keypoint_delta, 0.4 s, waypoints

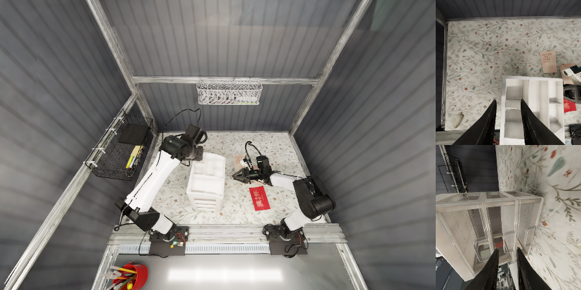R 100 781 381, -95 32 3, 32 95 -1, 25. L -118 587 410, 2 86 50, 100 0 -4, 40. Camera 894, 0 78 63, 100 0 0

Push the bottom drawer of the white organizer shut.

R501501498498497499502505498 L498502499500503499491501497
